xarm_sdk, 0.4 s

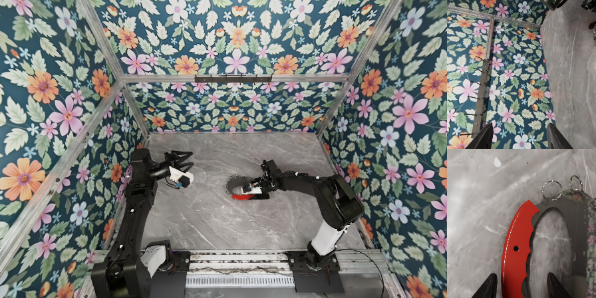R 288 -68 33, 4 62 -78, 96 18 19, 45. L 310 198 305, 56 -81 -18, -25 4 -97, 51. Camera -120 61 894, 63 0 -77, 0 -100 -1
right.set_servo_cartesian([287.7, -68.5, 33.0, 166.1, -36.2, 109.2])
right.set_gripper_position(406)
left.set_servo_cartesian([309.5, 197.8, 304.9, -100.6, -10.4, -143.2])
left.set_gripper_position(460)

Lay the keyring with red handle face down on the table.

right.set_servo_cartesian([296.2, -96.4, 108.7, 149.5, -35.0, 119.7])
right.set_gripper_position(412)
left.set_servo_cartesian([309.7, 197.9, 304.7, -100.7, -10.4, -143.1])
left.set_gripper_position(465)
